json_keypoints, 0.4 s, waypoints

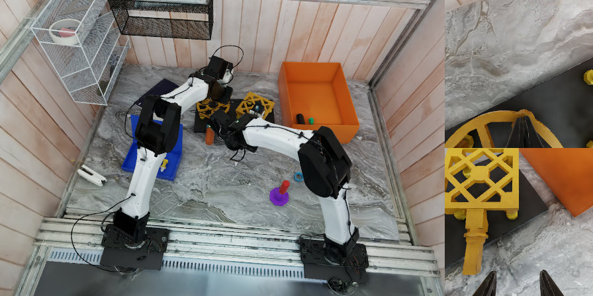R 364 -40 92, 62 -32 -71, -46 -89 0, 42. L 564 73 68, 55 -23 -80, -39 -92 0, 0. Camera -186 33 894, 52 3 -85, 7 -100 1
{"right": {"points": [289.6, -1.1, 177.7, 378.6, -12.2, 92.0, 349.9, -67.4, 92.0]}, "left": {"points": [497.4, 101.3, 163.7, 559.7, 64.2, 67.6, 567.5, 82.7, 67.5]}}

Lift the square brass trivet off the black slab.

{"right": {"points": [308.6, 27.6, 175.4, 396.8, 16.3, 89.2, 368.9, -38.1, 89.4]}, "left": {"points": [438.6, 166.9, 240.3, 502.0, 116.8, 151.0, 511.5, 134.4, 150.1]}}
